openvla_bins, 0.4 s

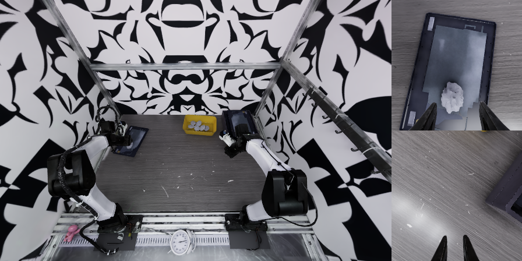R 190 125 792, -24 34 91, 80 -46 39, 21. L -448 65 870, 1 10 100, 100 3 -1, 54. Camera 801, 1 -62 -78

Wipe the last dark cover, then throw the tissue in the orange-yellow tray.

125 136 126 127 124 122 58 124 130 132 128 128 128 149
